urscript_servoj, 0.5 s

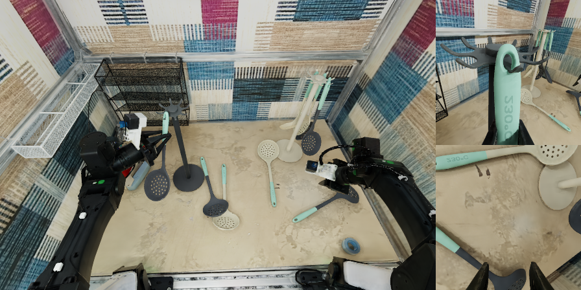R joints -12 75 60 -50 -15 -81, 306 -328 152, 43 16 -89, 87 -34 36, 39. L joints 7 68 52 13 56 -1, 360 209 345, 66 -75 -4, -75 -66 7, 18. Camera -47 57 795, 63 -1 -78, -3 -100 -1
servoj([-0.2076, 1.3057, 1.0399, -0.8708, -0.2586, -1.4157]) # right
rq_move(146) # right
servoj([0.1216, 1.1859, 0.9110, 0.2206, 0.9768, -0.0176]) # left
rq_move(204) # left

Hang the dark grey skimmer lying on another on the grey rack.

servoj([-0.0788, 1.3518, 1.0139, -1.0285, -0.0683, -1.6902]) # right
rq_move(143) # right
servoj([0.1678, 1.3136, 0.8806, 0.5974, 1.1862, -0.1942]) # left
rq_move(255) # left
